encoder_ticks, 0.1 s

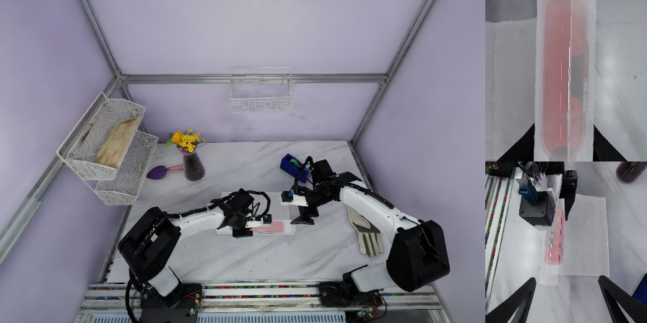R joints 18 83 62 -53 -33 -72, 253 -122 143, 4 58 -81, 99 5 9, 93. L joints -44 94 51 -25 11 44, 228 32 51, 15 -41 -90, -99 -1 -16, 51. Camera -128 65 882, 64 -1 -77, -1 -100 0
2251,2998,2752,1445,1671,1228,93,1542,3113,2632,1766,2170,2553,51

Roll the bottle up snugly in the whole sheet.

2324,2791,2515,1707,1841,1314,93,1604,3243,2783,1534,2412,2572,10
